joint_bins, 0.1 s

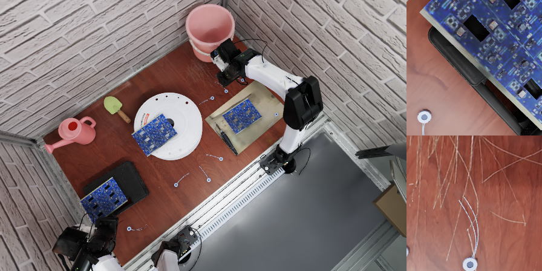R joints -1 109 86 -48 2 -4, 437 -323 102, 32 -5 -95, 2 -100 6, 43. L joints 29 72 55 -58 6 -18, 231 412 132, 27 4 -96, 69 -71 17, 44. Camera 145 41 918, 17 -14 -98, -63 -78 0

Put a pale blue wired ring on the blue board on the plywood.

128 134 137 121 128 128 123 130 131 128 127 126 127 122
